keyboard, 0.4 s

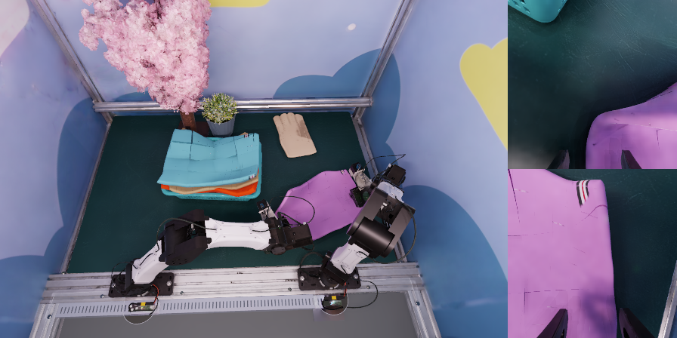R 402 938 496, -7 86 50, 93 -13 36, 46. L 85 936 368, 4 77 64, 89 -32 33, 45. Camera 984, 1 84 54, 100 -1 0

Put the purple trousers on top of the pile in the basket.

R> d1 r1 x21 L> a1 x22
